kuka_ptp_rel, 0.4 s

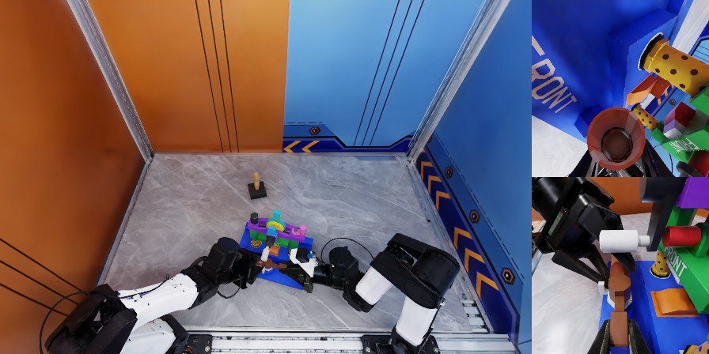R joints 43 105 15 72 -30 -8, 204 1 64, 27 93 -26, 96 -28 1, 14. L joints -38 69 19 13 13 -108, 220 76 68, 46 -66 -60, 68 -17 72, 40. Camera -135 49 872, 66 1 -75, 1 -100 -1

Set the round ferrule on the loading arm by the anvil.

R: GRIP(0.0)
L: PTP_REL {A1 2.27, A2 -11.30, A3 -0.11, A4 -13.83, A5 2.49, A6 1.97}
L: GRIP(40.2)
